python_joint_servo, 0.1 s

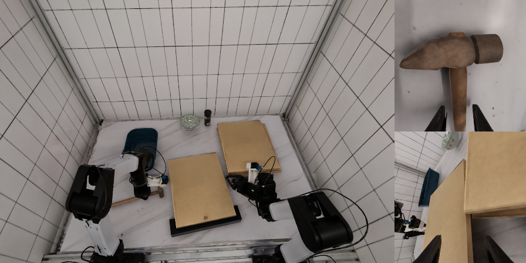R joints 13 91 18 47 -30 49, 321 -144 77, 64 66 -39, 10 -57 -81, 55. L joints -10 106 62 -54 2 62, 270 247 19, -14 -2 -99, -94 -30 14, 31. Camera -113 1 919, 65 1 -76, 2 -100 0
right.servo_j([0.235, 1.595, 0.311, 0.821, -0.526, 0.847])
right.gripper.move(0.055)
left.servo_j([-0.180, 1.847, 1.081, -0.947, 0.037, 1.080])
left.gripper.move(0.031)

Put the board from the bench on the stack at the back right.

right.gripper.move(0.056)
left.servo_j([-0.175, 1.845, 1.090, -0.958, 0.072, 1.097])
left.gripper.move(0.032)
